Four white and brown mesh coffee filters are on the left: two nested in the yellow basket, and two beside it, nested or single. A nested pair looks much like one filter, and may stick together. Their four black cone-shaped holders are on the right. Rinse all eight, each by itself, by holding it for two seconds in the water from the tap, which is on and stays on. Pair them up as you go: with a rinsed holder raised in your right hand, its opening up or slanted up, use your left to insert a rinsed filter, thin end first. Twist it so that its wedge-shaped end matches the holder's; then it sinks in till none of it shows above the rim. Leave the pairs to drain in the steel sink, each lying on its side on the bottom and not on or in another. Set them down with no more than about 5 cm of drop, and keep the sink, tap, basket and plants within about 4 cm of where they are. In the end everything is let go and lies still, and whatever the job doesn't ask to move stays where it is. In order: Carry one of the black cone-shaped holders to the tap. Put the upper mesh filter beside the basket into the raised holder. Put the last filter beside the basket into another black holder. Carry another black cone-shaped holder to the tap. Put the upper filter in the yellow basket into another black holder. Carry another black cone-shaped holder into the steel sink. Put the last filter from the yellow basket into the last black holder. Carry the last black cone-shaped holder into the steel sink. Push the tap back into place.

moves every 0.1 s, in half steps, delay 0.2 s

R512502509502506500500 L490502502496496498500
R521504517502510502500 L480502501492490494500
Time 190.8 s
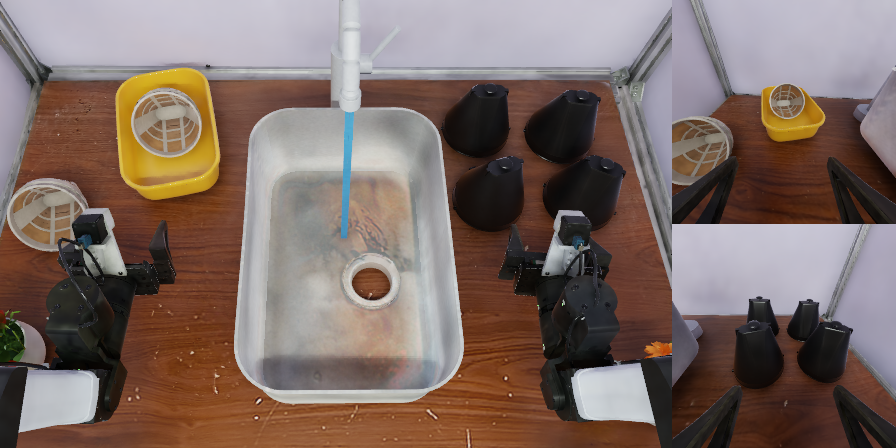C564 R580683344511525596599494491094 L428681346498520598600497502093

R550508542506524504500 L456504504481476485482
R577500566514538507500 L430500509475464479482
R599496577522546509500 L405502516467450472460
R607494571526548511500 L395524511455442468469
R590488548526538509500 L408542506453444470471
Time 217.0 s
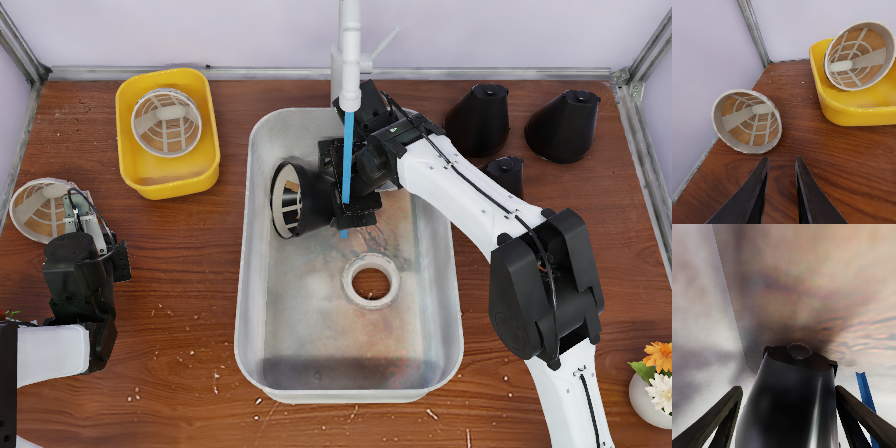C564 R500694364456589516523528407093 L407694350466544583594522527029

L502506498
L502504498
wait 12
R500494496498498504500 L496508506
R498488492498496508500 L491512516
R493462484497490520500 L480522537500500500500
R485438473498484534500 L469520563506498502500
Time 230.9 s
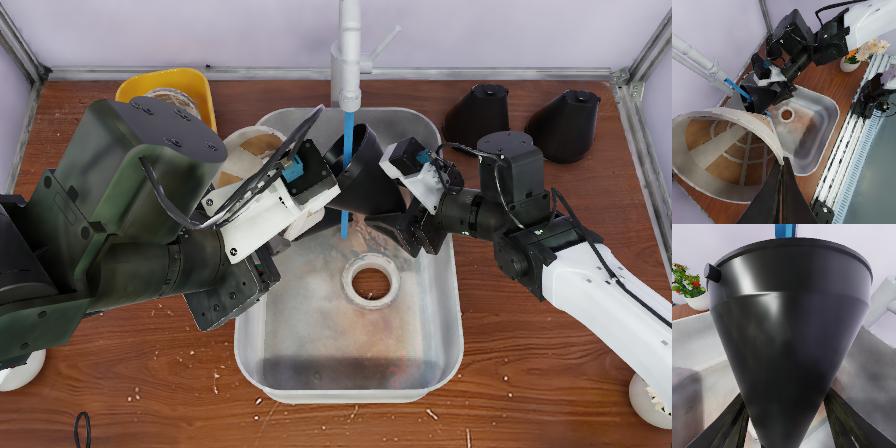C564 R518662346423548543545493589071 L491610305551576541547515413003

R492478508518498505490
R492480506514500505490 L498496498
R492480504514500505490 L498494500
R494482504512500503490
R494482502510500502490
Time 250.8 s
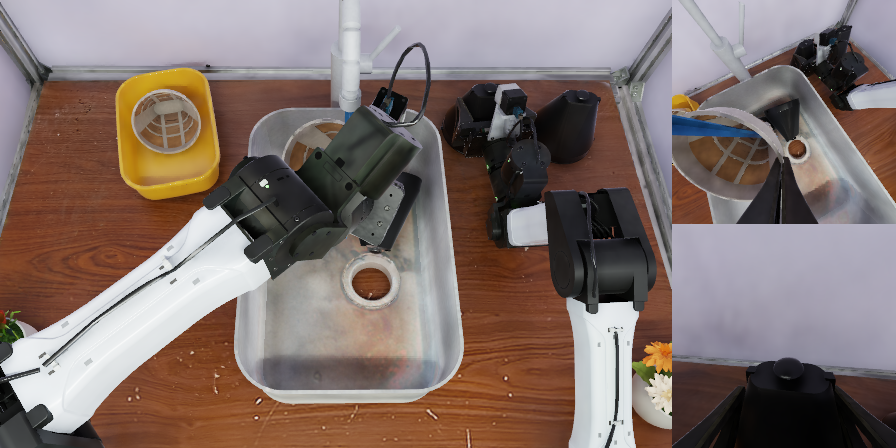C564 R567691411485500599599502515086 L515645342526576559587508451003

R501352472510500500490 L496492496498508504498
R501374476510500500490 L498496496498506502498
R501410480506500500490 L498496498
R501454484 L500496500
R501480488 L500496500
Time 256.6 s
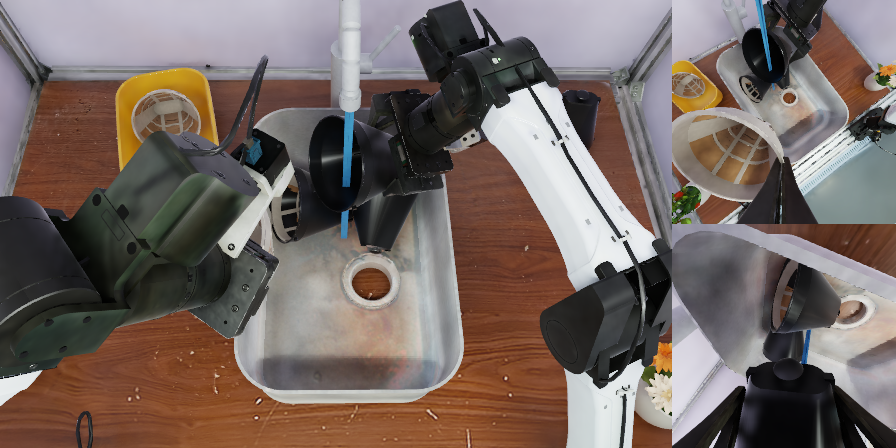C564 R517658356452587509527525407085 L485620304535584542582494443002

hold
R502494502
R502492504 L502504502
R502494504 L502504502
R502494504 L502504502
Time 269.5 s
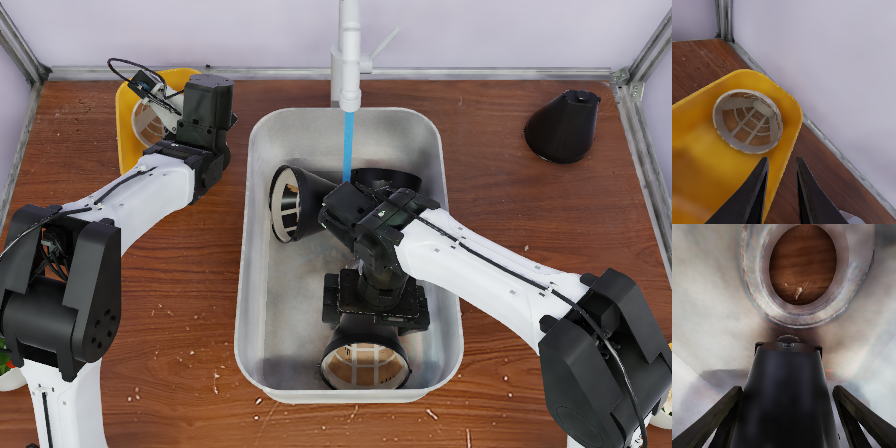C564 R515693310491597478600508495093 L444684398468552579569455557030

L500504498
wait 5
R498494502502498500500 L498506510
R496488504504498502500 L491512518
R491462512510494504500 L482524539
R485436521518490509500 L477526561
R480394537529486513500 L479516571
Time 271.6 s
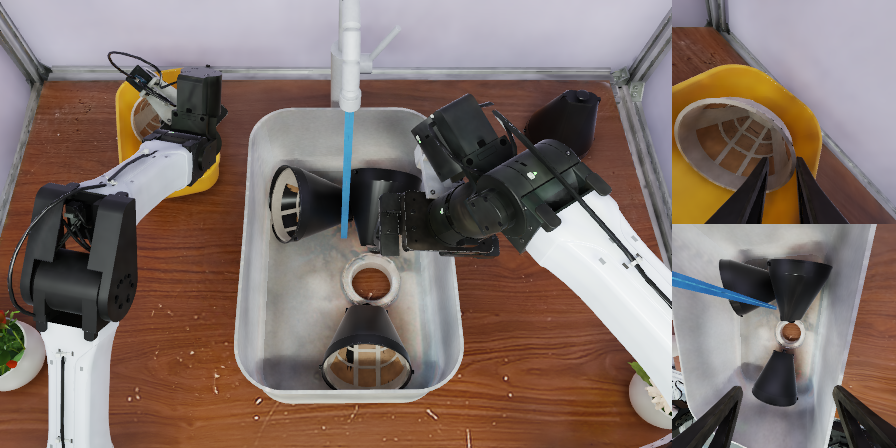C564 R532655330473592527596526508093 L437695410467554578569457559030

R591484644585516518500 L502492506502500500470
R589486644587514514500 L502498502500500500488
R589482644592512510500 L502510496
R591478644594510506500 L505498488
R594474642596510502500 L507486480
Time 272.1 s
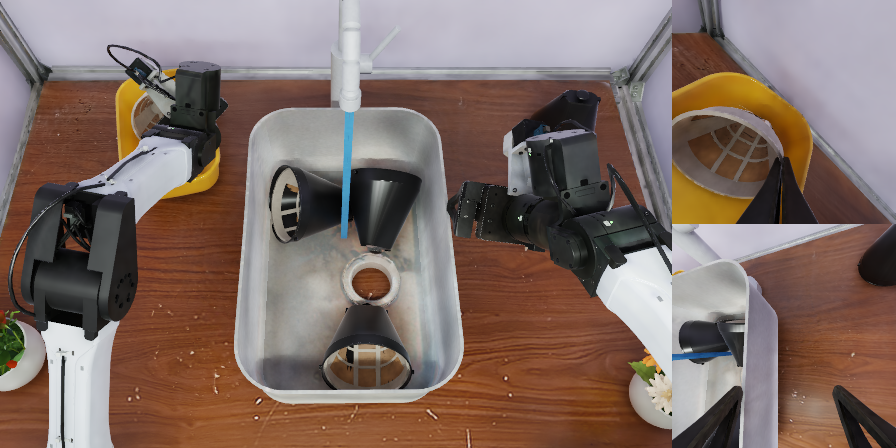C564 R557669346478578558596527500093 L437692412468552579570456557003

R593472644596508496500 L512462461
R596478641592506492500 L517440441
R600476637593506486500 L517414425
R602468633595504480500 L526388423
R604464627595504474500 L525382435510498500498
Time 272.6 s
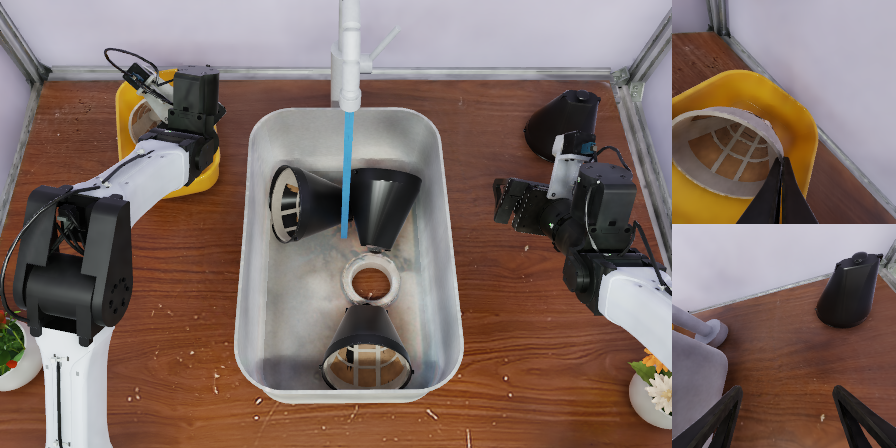C564 R581686367490553584597523497093 L438690404468556576569459559003

R607464621595504470500 L519392443510496500498
R599448615591502470500 L506426460508496500498
R589428606590502468500 L499456470504494502498
R560408579577498472500 L495474478502494502498
R540410554563496475500 L497474482504496502498
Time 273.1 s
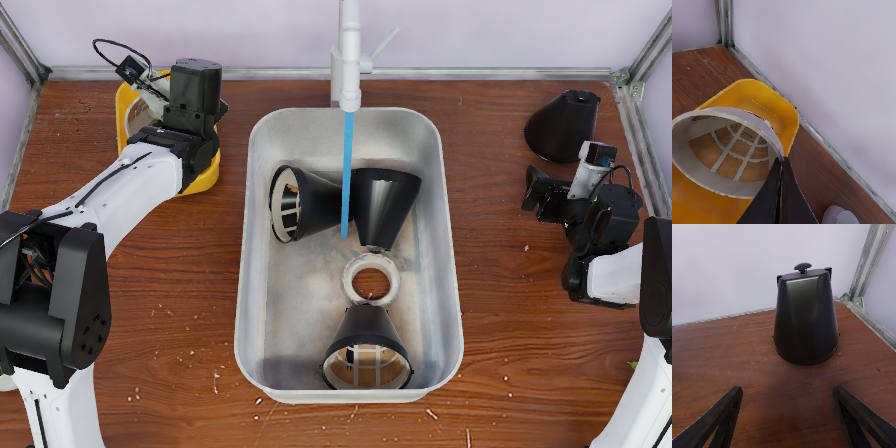C564 R602700386501526597599511496093 L442678397469554578569457557003

R517418527547494482500 L499470486506496502498
R505430516537494488500 L499468486506496502498
R502444508528496491500 L500464492508496500498
R502452506524496493500 L500466496508498500498
R502458506522496495500 L500480498
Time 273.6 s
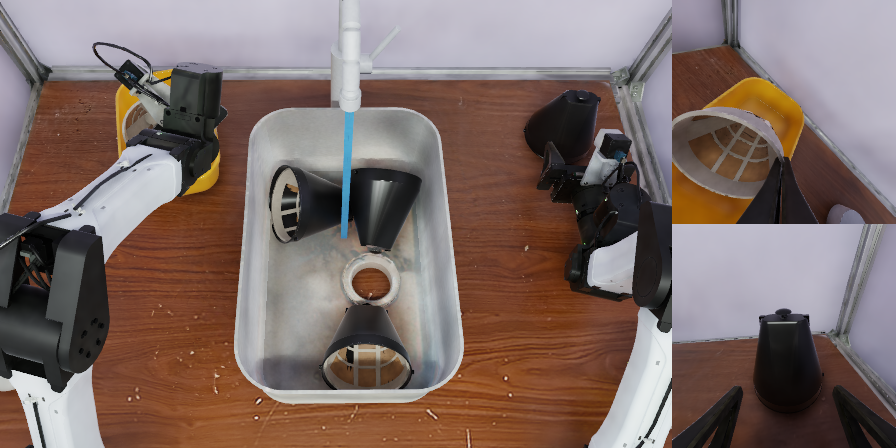C564 R605695390502512599600505498093 L441676396468554578569457558003

R502460506520496495500
R502464506518498495500 L500508500
R502468504516498497500 L502508502
R502474502512500497500 L502506502
R502484500506500498500 L502504504
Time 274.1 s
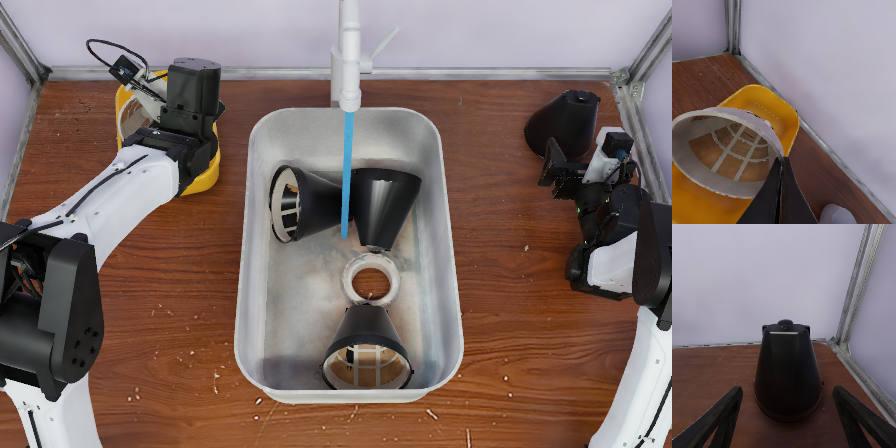C564 R605692391500504600600503500093 L441674395467553578569456558003

R502494500 L502504504
R500498500 L502504502
L502506502
L502506502
L502506502
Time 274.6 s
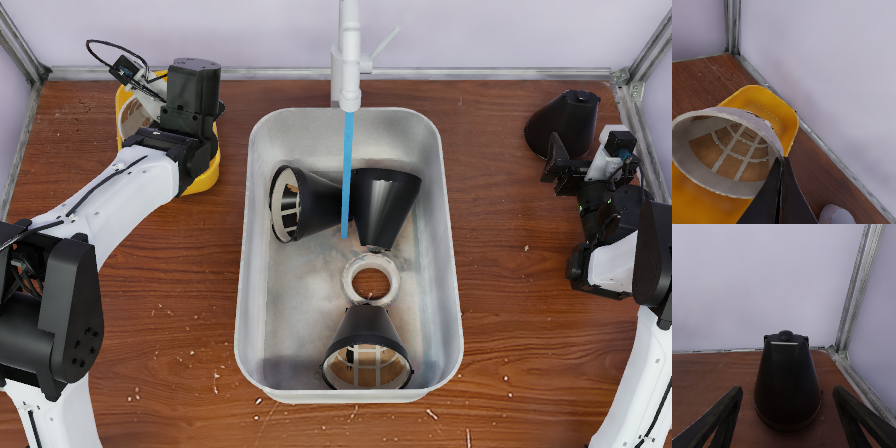C564 R605690391500502600600502500093 L441673395467552579569456558003

L502506500
L502506500
L502506500
L502506500
L502506500
L502506500
L502506500
L500506500
L500506502
L500506500
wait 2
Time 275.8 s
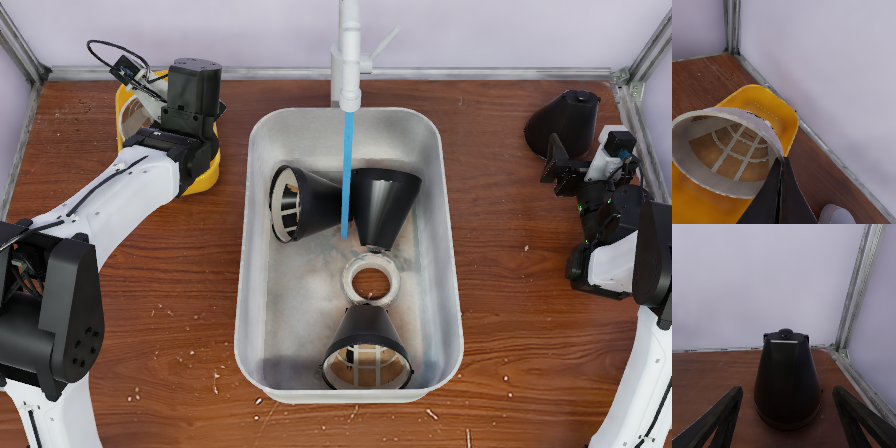C564 R605691391500503600600502500093 L441674395467552579569456558003

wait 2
R500496510502500500500 L504486496498502502498
R501494522504500500500 L510474492498504502498
R502492548506500500500 L527440479494512508498
R503496570508500498500 L542406468494518510498
R499516574504500500500 L558362451493526514498
R493542568498500502500 L567330435495532516498
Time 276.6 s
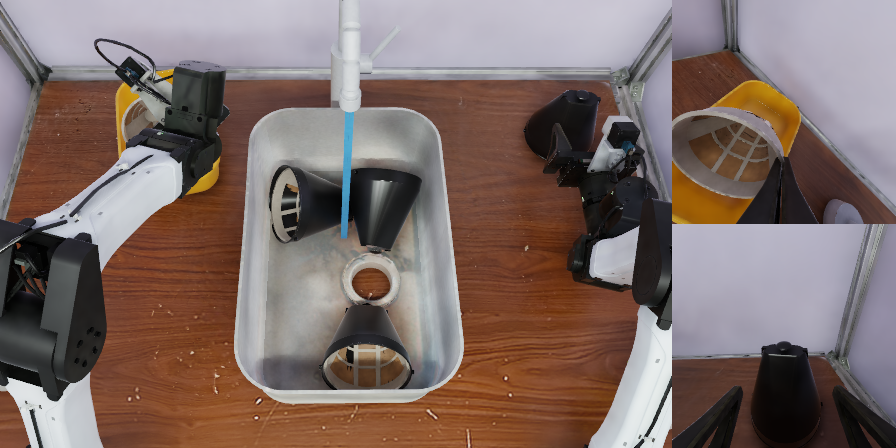C564 R607683399500494600600500500093 L446673393470556577574463556003

R492552550492500504500 L570328415495538520498
R494548540492500504500 L571348399491540524498
R499540526492502504500 L571388383485544527498
R499538518494502504500 L574412375481548529498
R498540510494502504500 L576434367481554529498
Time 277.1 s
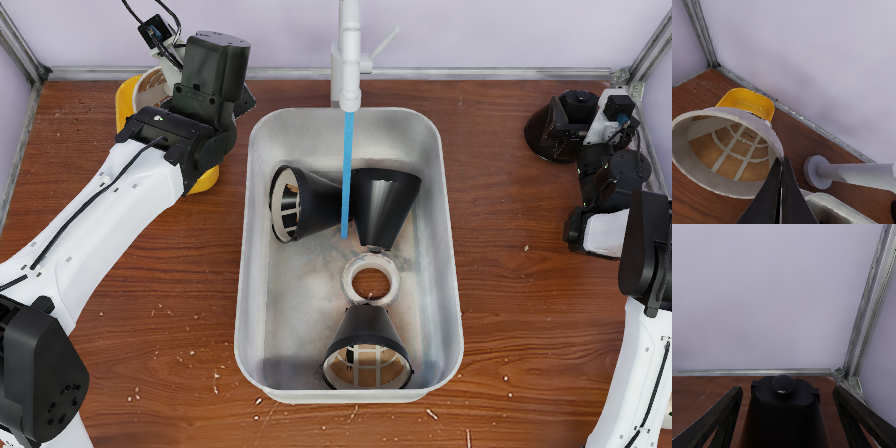C564 R606684407499493600600500501093 L463646378485556582590474535003

R496542506494502504500 L576442363483558529498
R494540504494502502500 L580456362485562527498
R494538504494500502500 L581476360485564529498
R494538504494500502460 L586502366483568531498
R496532504494500502460 L590520374480570533498
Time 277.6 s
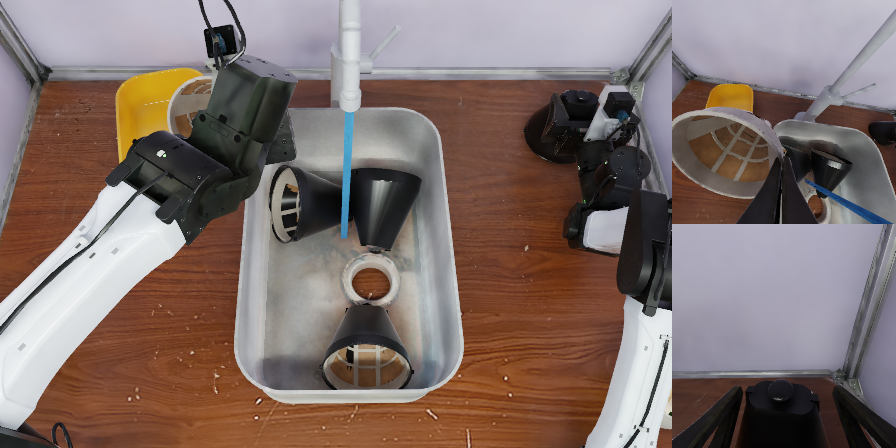C564 R606686408500494600600501500084 L484638354507562578600492497003

R498520502496502502460 L599528402480572533498
R498518500496500502460 L606528425480572533498
R498508496496500502460 L602520465483562527498
R498498494496500502460 L596514492483552523498
R499468484 L562506503487536517498
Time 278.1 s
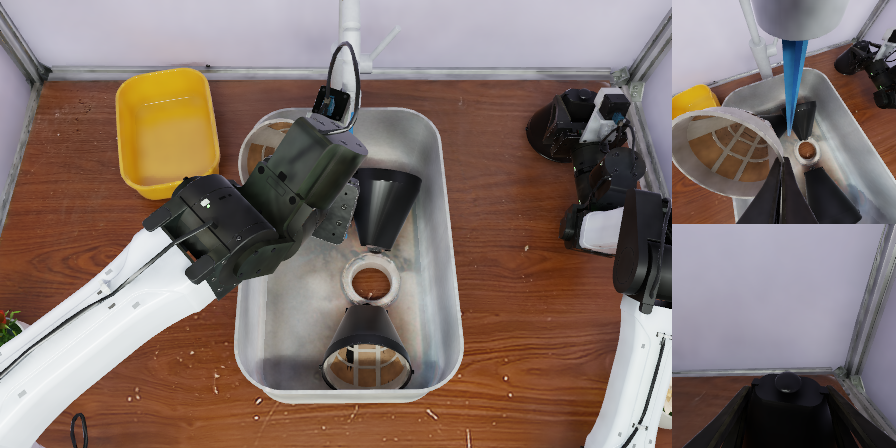C564 R606687408500494600600501500074 L505643340525573564590506457003

R499436476 L534504508489522514498
R499406468 L500504502492510510498
R501374468 L488498501494502506498
R503366474506500498490 L484492499
R505370476510500498490 L486486501
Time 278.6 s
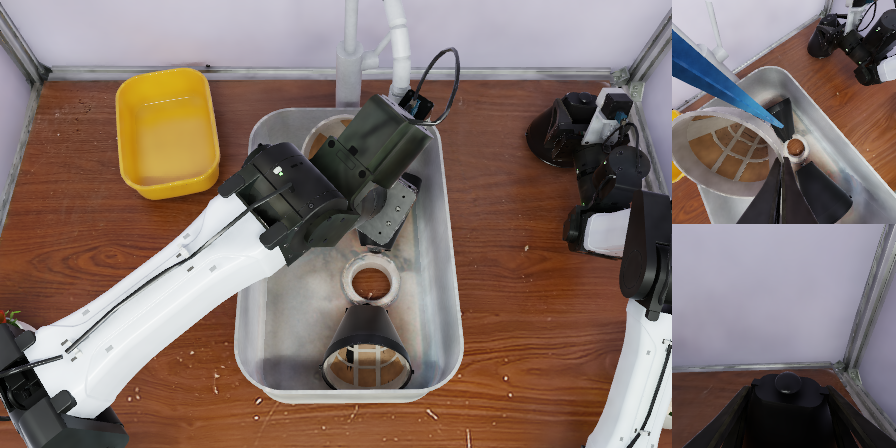C564 R605684405500501600600502500074 L516646340530579554580510441003

R505406482510500498490 L488486503
R505442484508498498490 L488488503
R505458488506498498490 L490492504
R505458488508498498490 L492492504
R502452490510500498490 L494494506
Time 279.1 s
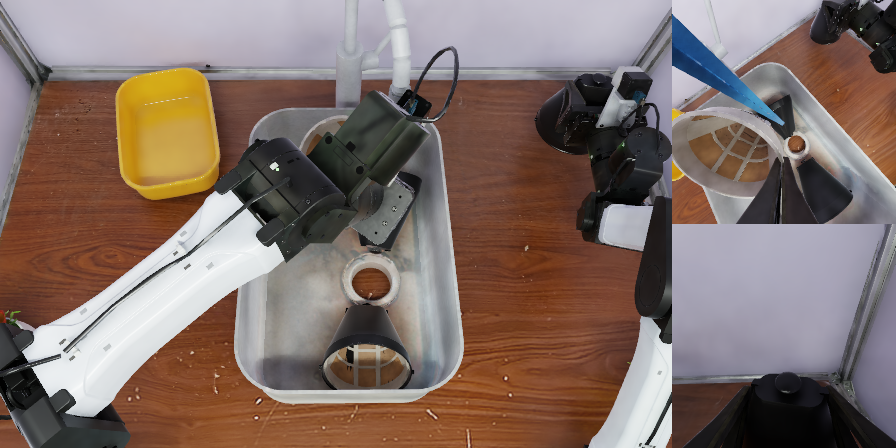C564 R605673403500500600600502500074 L515645340530579553580510441003

R504448490510500498490 L496496506
R504448490512500499490 L496496506
R504450492512500499490 L496496506
R504466494508500498490 L496496506
R504486496 L498496506
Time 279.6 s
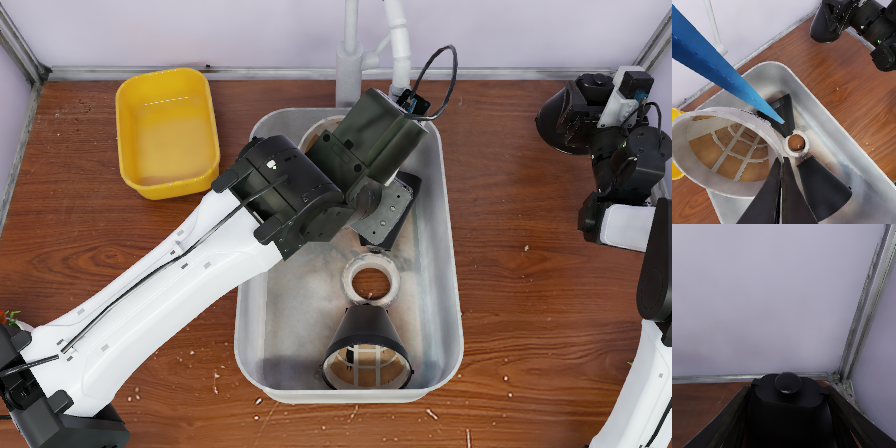C564 R605669403500498600600502500074 L515644340530580552580509440003

L498496506
L498496506
L498496506
L498498506
L498496506
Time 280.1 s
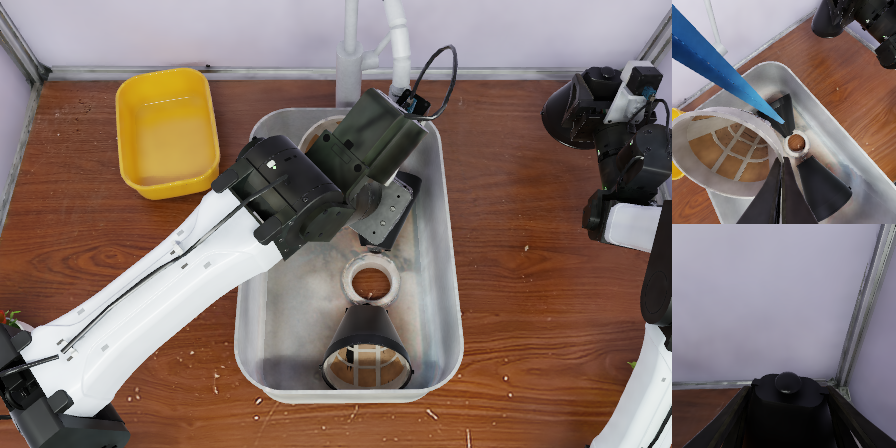C564 R605667402500496600600501500074 L515644340530580552580509441003

L498498506
L498498506
L498498504
L498498504
L498498504
L498498504
L498498504
L498498504
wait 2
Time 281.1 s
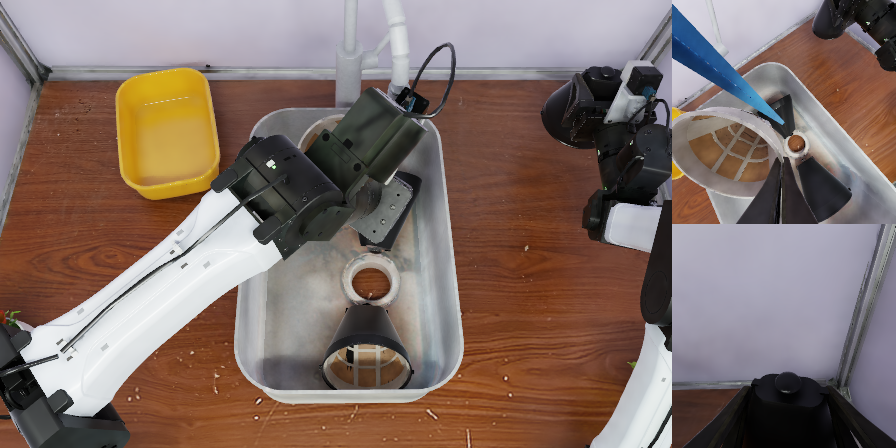C564 R605667402500496600600501500074 L515644340530579553580509441003

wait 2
L498500492
L499502486
L499504472
L502506456
L518508451
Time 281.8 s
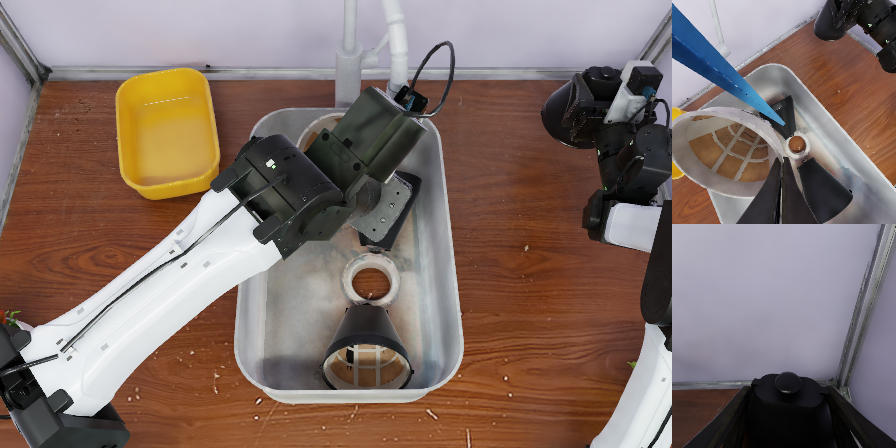C564 R605667402500496600600501500074 L515644340529579554581509442003

L538506454
L564506463498508500498
L581510472498512500498
L583520486494516502498
L571534489490516508498
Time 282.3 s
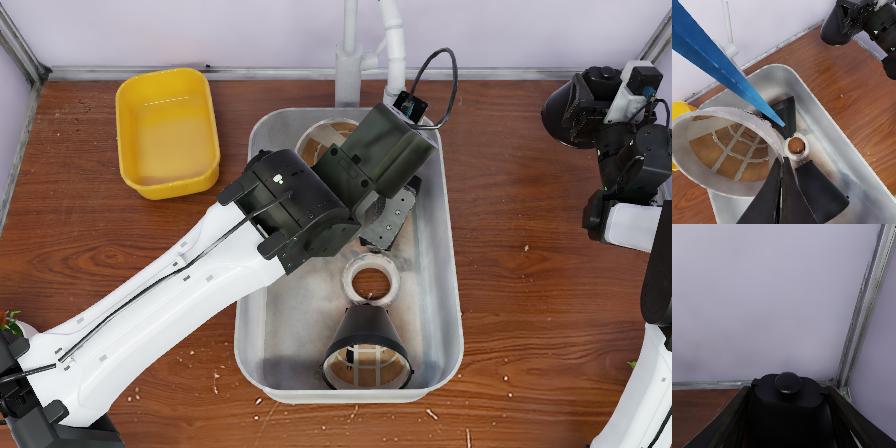C564 R605667402500496600600501500074 L518642340528576559585509448003

L551532484490516510498
L537528474490518510498
L524526463490518510498
L522522459490518510498
L522522457490518510498
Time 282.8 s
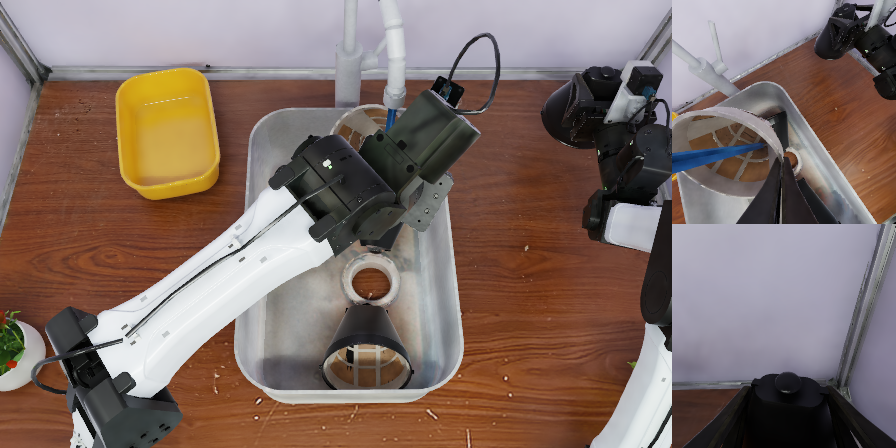C564 R605667402500496600600501500074 L525644345528575560585509449003

L522522457490518510498
L524526457490518510498
L524528457490518510498
L522524463490516508498
L519518469492514506498
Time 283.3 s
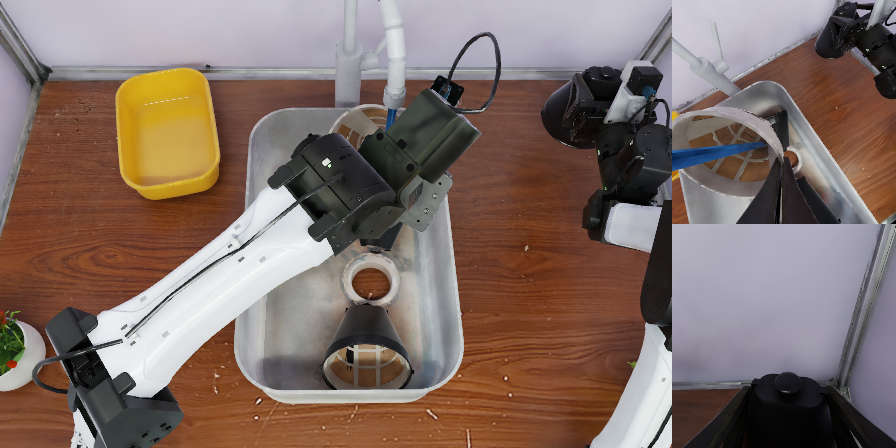C564 R605667402500496600600501500074 L525644344527576559585510448003

L511508482494510502498
L504502494498506500498
hold
L500496502
L498496504
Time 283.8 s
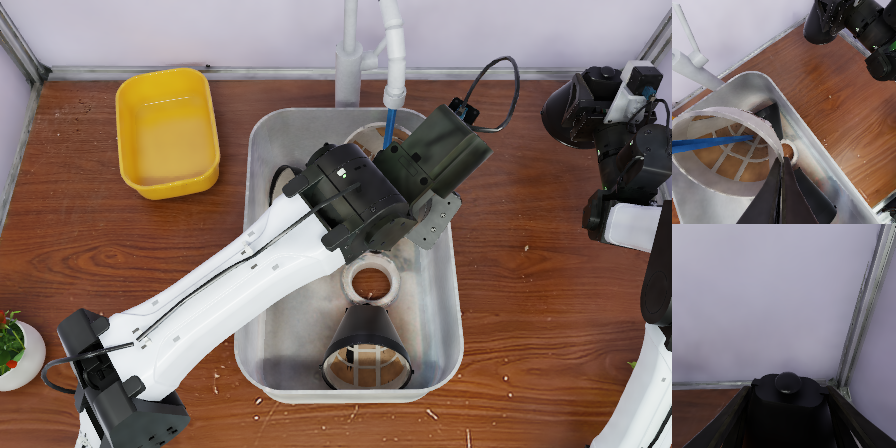C564 R605667402500496600600501500074 L528647339529579554581510442003

L498496504
L498496502
L500496502
L500496502
L498496500
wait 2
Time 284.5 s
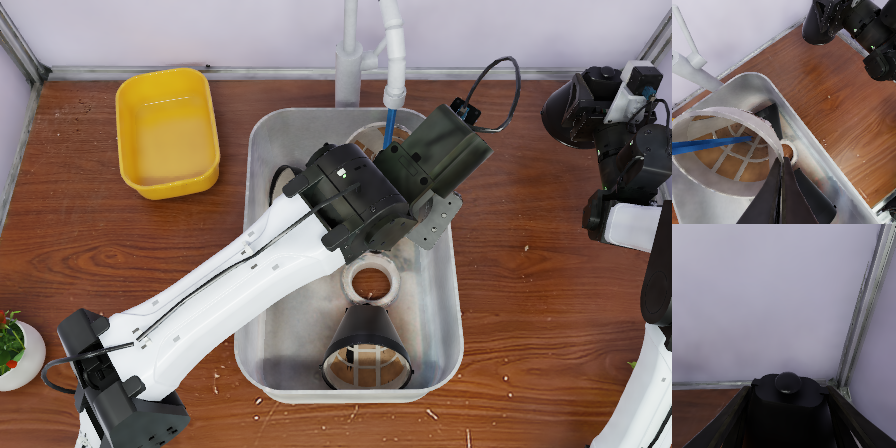C564 R605667402500496600600501500074 L528647339529579554581510442003

L498492500
L498490500
L498490500
L498492500
L498492500
R498494498498498506490 L498492500
R494490494493496512490 L498492500
R485474485483490527490 L498494500
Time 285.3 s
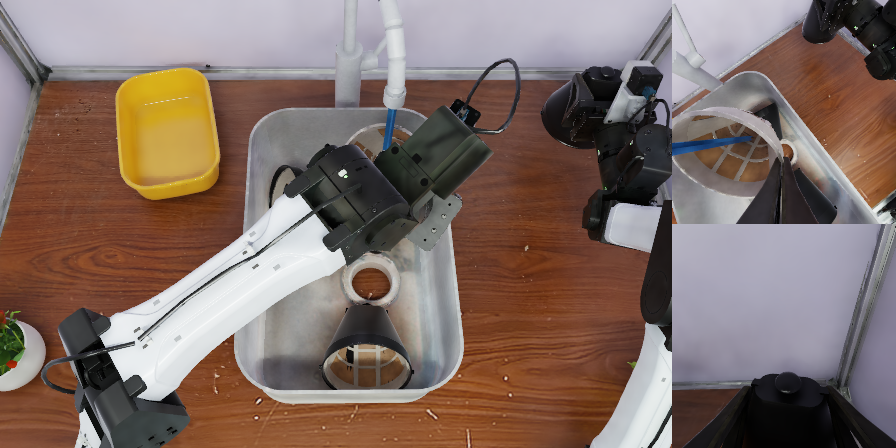C564 R605667402500496600600502500074 L528648339529579554581510442003

R475456477474486541490
R459426470467480555490
R447408468463478564490
R433422467455474570490
R423440472449472574490
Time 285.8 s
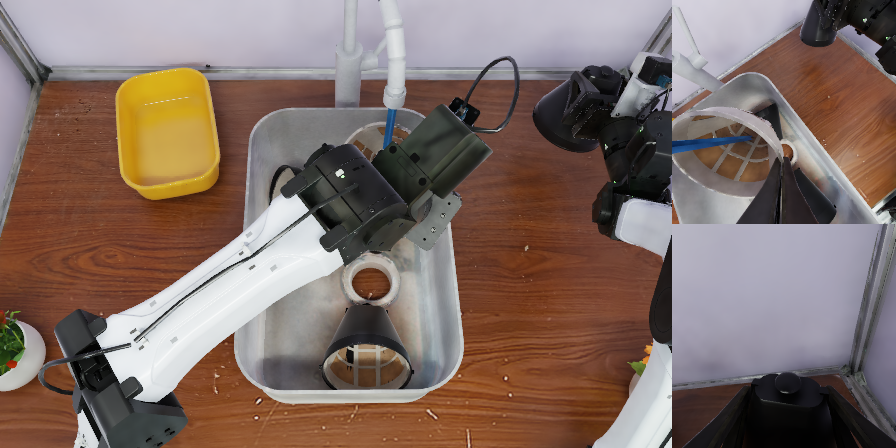C564 R601658398491511599595529505074 L528647339529579554581510442003

R413456474442470575490
R399464469440470575490
R385464467438468575490
R380460462437468573490
R378456458437470571490
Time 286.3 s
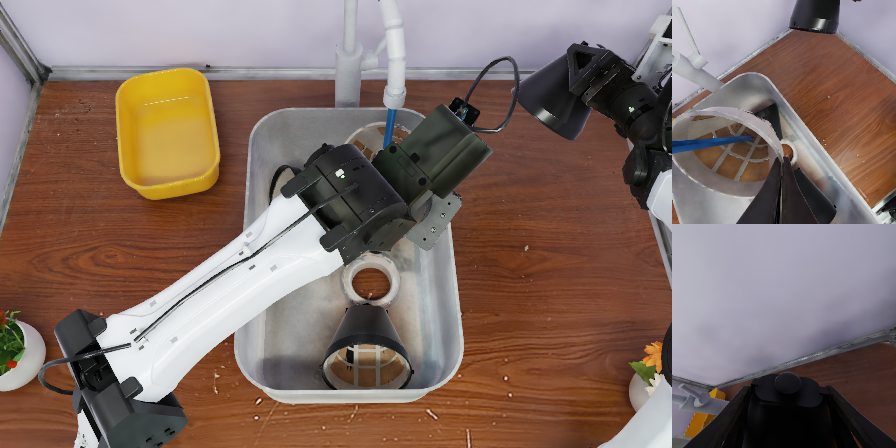C564 R589651397470530591576565504074 L528647339529579554581510442003

R378458454435470569490
R374476452429472567490 L494496490
R372492450423472565490 L487490477
R372512446417474562490 L466480448498502502498
R375522440413476560490 L451470424
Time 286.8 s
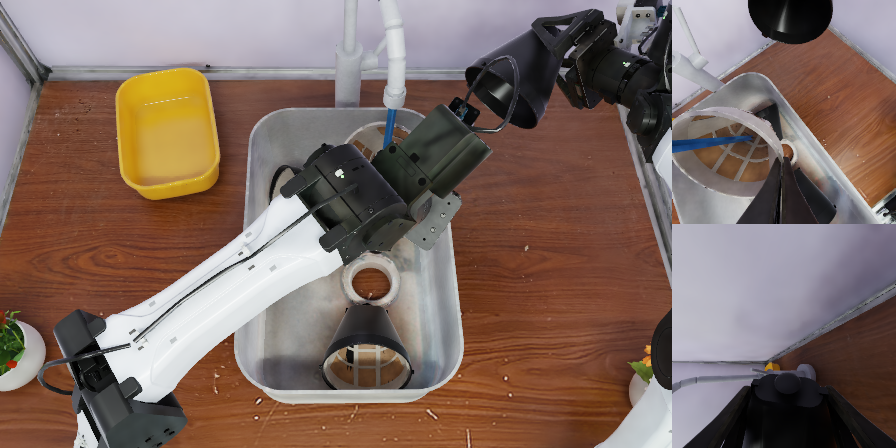C564 R569639393442539572545589488074 L527646339529579554581510442003

R379522432409482554490 L433462399496502502498
R379518426410484550490 L417458388
R384520417408488544490 L401464389492498502498
R388524407406492540490 L393472393490496502498
R399538393403498530490 L387480399488494501498
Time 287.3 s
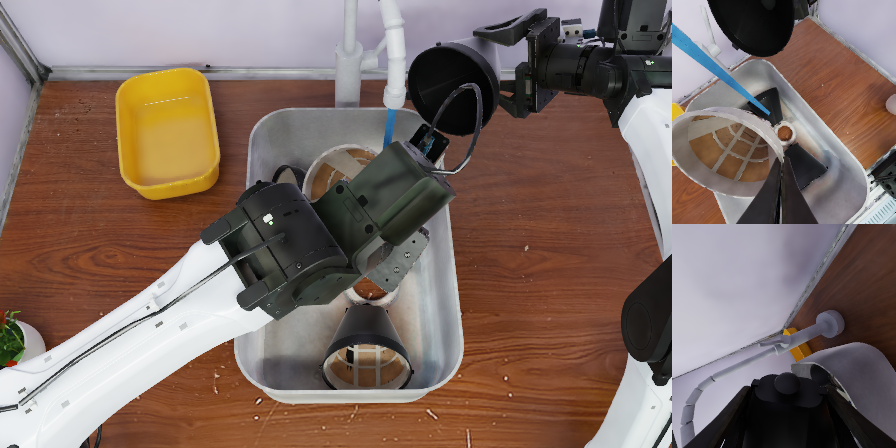C564 R547643386423546544520583449074 L514635320533578554579508440003

R407544386403504522490 L386486401486492501498
R424556374405510510490 L384490401484492503498
R436562363408514502490 L384490401482494503498
R458540372426514495490 L390494405482498507498
R475514393444514489490 L398498407484500509498
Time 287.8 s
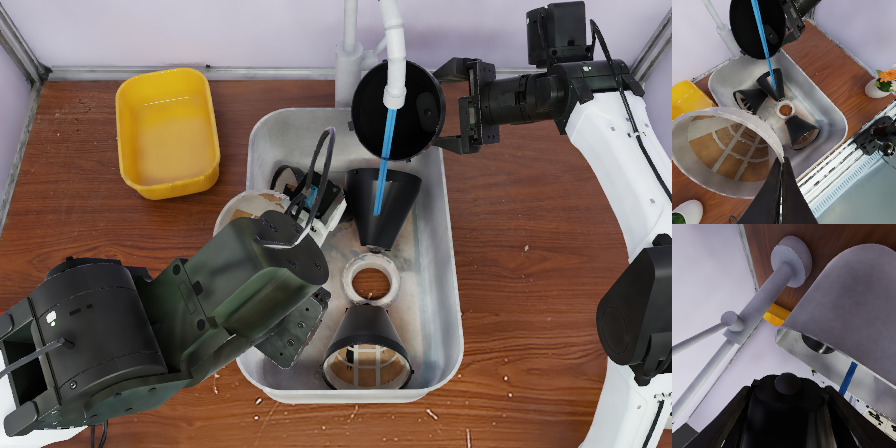C564 R528658366418556515510539408074 L489623298538576552581499441003

R489494427466512490490 L423510424483502513498
R498490450478508493490 L445512443485502513498
R502490464486504495490 L467516472489498514498
R501488470490502498490 L485518487491498512498
R499484470494500500490 L494518496493498512498
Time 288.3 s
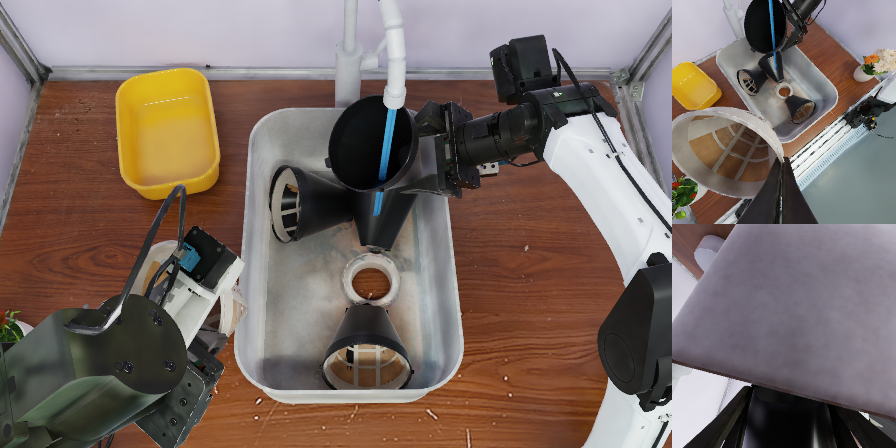C564 R526660358421561510505523403074 L476620286540579547579496439003

R499484470494498500490 L500514498496498510498
R499480472 L502514498496500508498
R497478478 L504512500498500508498
R497484482 L504510500498500508498
R496494490 L504508500498500506498
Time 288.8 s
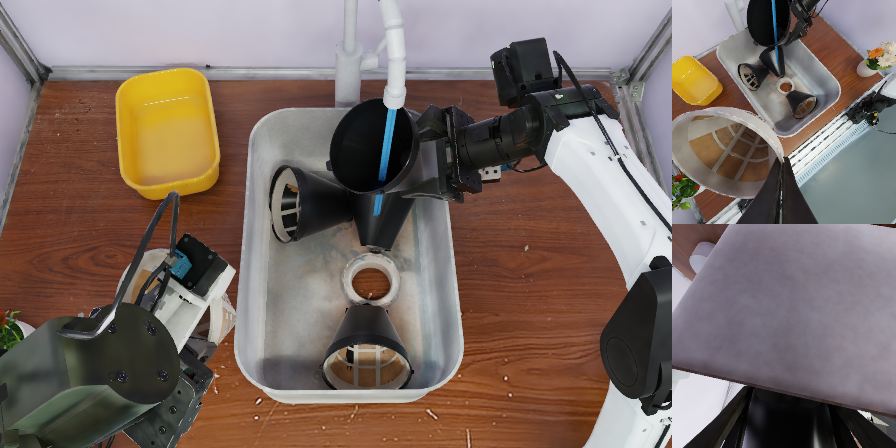C564 R526659355422561509505520402074 L475621285537581546580497440003

L502504500
hold
hold
hold
hold
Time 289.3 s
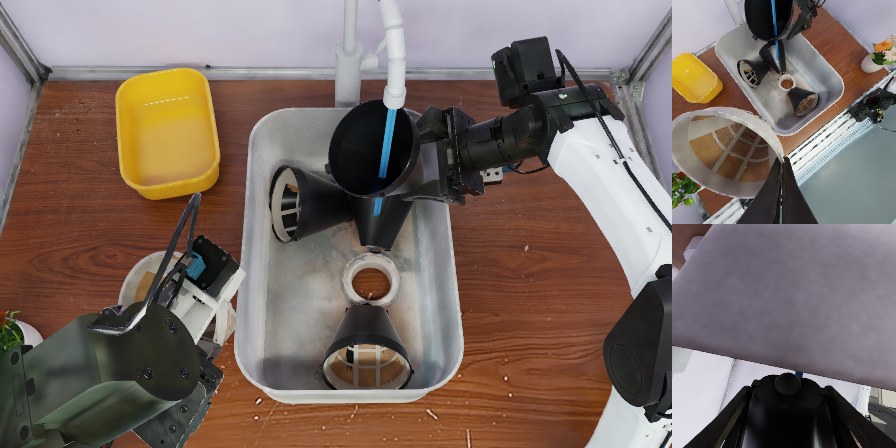C564 R526658354422562508505519402074 L476622285535582545580499440003

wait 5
R500500496
R500498492502500498490
R498488464506496494490
R495476438512494491490
R484456403523488487490
R477440383531484485490
R459444380531476487490
R443458383528472491490
R424494404514468499490
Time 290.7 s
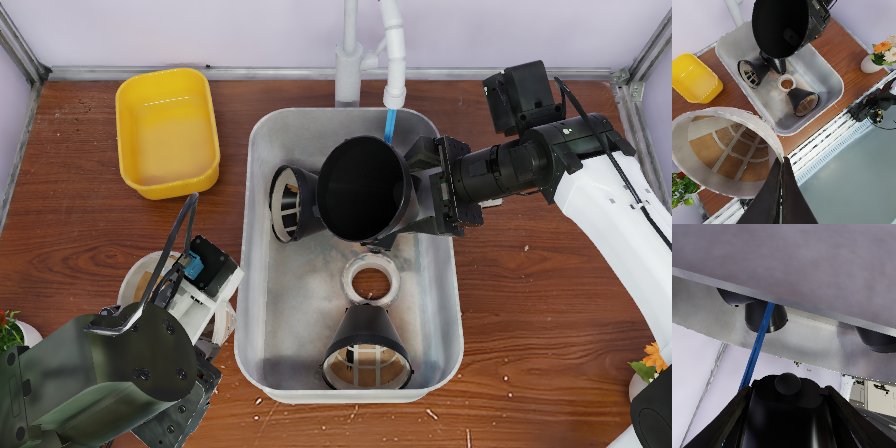C564 R520650334424564506517529406074 L476622285536582545580499440003

R414524418504466504490
R418558450489474512490 L506500502
R423580468479480517490 L514500505
R446588492471490517490 L539500512
R462582504473498515490 L565502521
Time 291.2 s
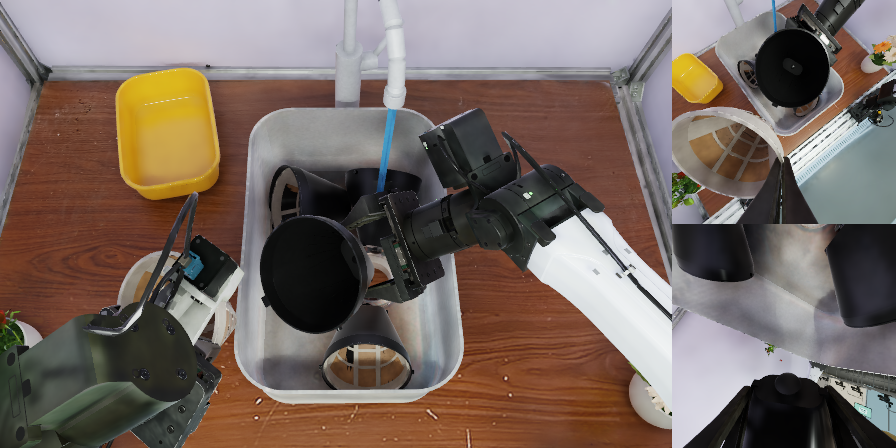C564 R503656315422561487537528412074 L476622285536582545580499440003

R478546509483502513490 L579502526
R486518509491502512490 L581502528
R490500510498502510490 L561504521
R494500510498502506490 L534496512
R498506508 L514494505
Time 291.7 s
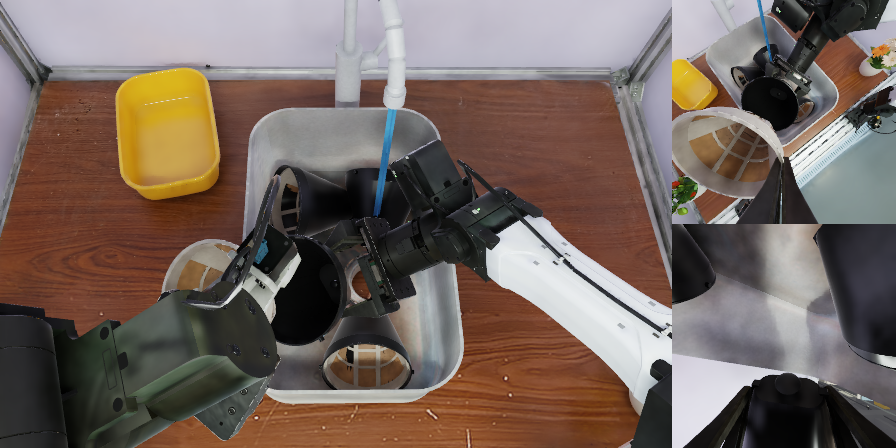C564 R500664315419556481536522410074 L489623289534583545579500439003

R500508504 L510496504
R500508504 L508500504
R500510504 L508500504
R502508504 L508502504
R502506502 L508502504
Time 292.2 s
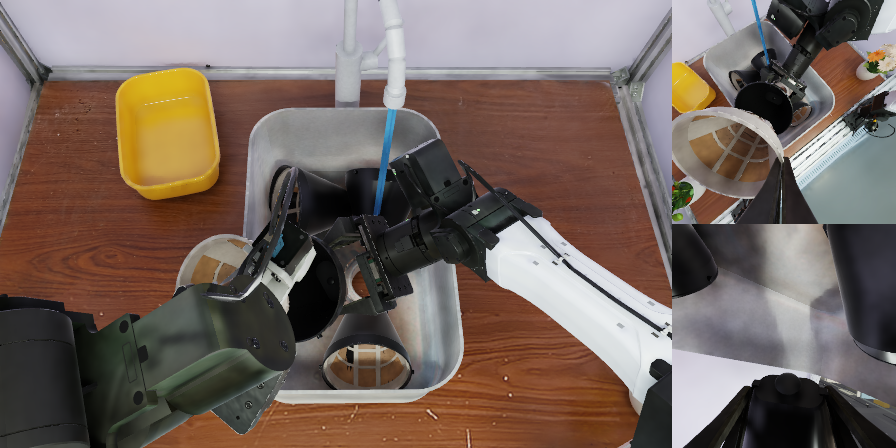C564 R499664316418555481536522409074 L489622289535582545580499439003

L508502504
L506502502
L504504502
hold
hold
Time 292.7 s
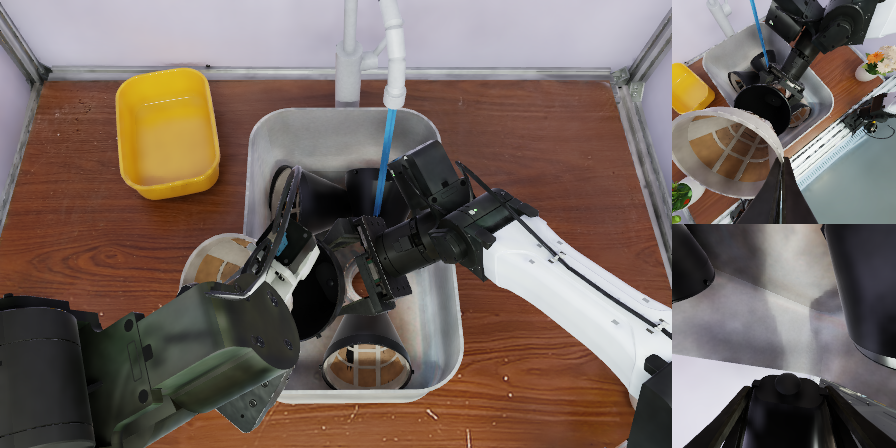C564 R499665316419555481536521409074 L490622290536582545580499440003

hold
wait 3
L502510504
L508520508
L519544519
L529558527
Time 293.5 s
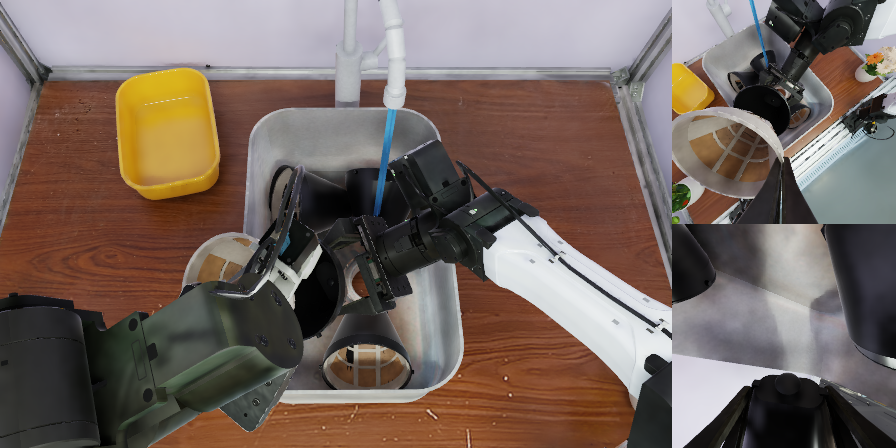C564 R500665316418555481536521409074 L491623290535582545580499440003

L534566534
L542562534500504494498
L543550528500506492498
L541538524500506490498
L535528518500506492498
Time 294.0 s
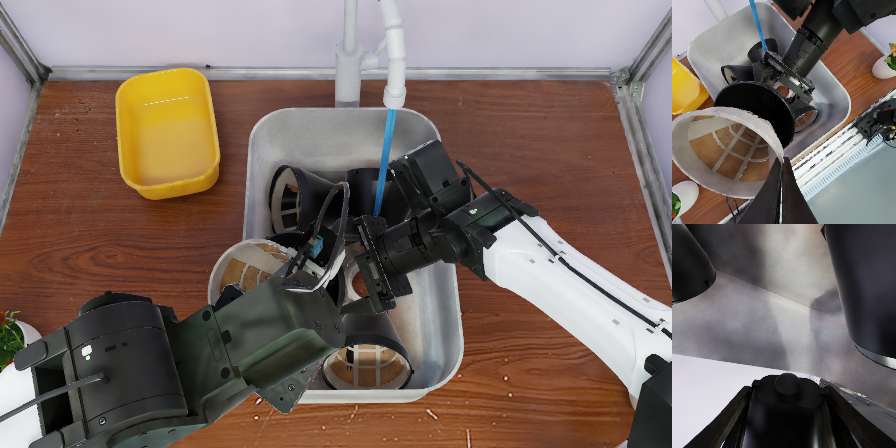C564 R500665316418555481536521409074 L495638296531584545581501442003

L527526513500506494498
L520518509498506496498
L514516505498506498498
L510510502498504498514
L508512498496504500514
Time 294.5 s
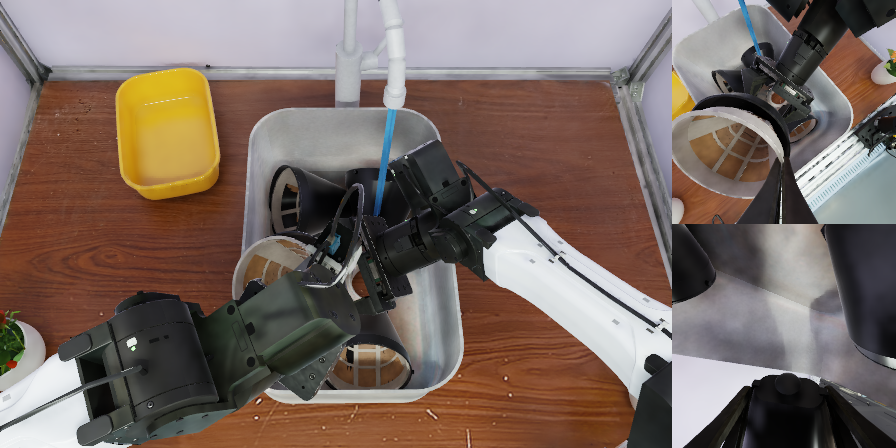C564 R500665316418555481536521409074 L500642299535581546581499441004

L504510498496504502511
L502512496496504502500
L502512496496504502500
L502512496496504502500
L502510496496504502500
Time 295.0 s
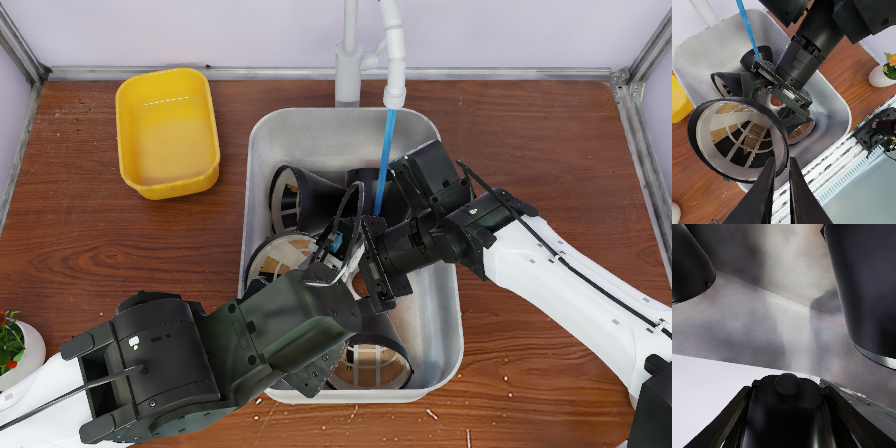C564 R500665316418555481536521409074 L500642299536581546581498441015

L500508498
L500506498
L500502498
L492484492
L483466485
